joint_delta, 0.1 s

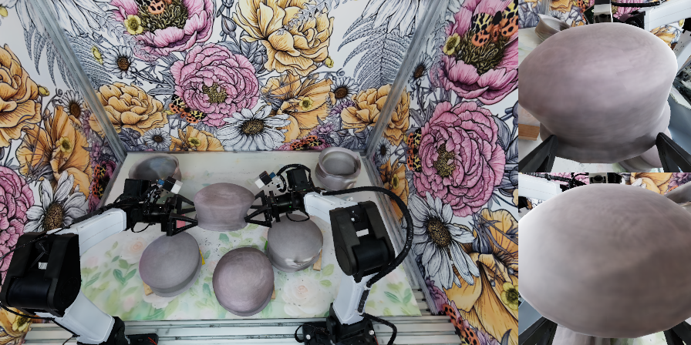R joints 12 104 62 -13 -79 -24, 321 -65 175, -11 98 -16, 86 1 -51, 93. L joints -6 96 55 -13 79 25, 313 101 186, 0 -99 -16, -89 -8 46, 93. Camera -121 -67 862, 66 -4 -75, -6 -100 0

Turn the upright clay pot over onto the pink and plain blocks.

R544544641277521214500 L518534593235496832500
